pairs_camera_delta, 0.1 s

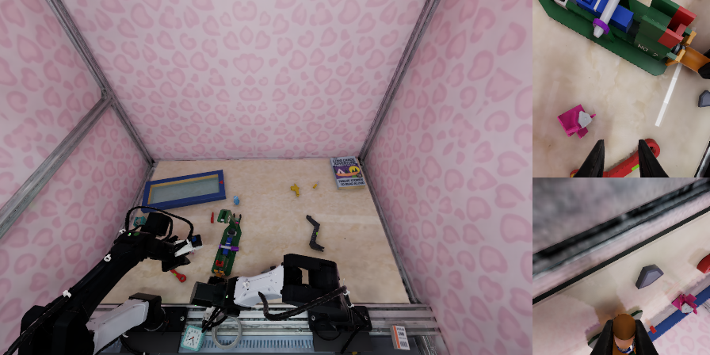R -178 386 801, -37 19 91, -87 -42 -27, 19. L -292 293 811, 35 49 80, 33 74 -59, 32. Camera 884, -2 -64 -77

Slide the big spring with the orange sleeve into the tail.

R: position x=+1 y=-1 z=-5 rotation rx=-1.5 ry=-1.3 rz=+0.0 grip=-19 | L: rotation rx=-0.1 ry=+0.0 rz=+0.0 grip=+1
